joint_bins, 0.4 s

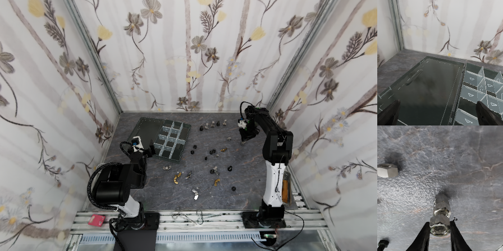R joints -1 133 116 -74 0 -14, 447 -310 67, -4 0 -100, 23 -97 0, 23. L joints 1 91 14 68 -6 -8, 377 323 132, 98 10 -16, 12 -98 12, 93. Camera -125 80 907, 63 -2 -77, -1 -100 2

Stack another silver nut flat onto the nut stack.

128 128 126 130 128 128 0 128 128 128 128 128 128 255
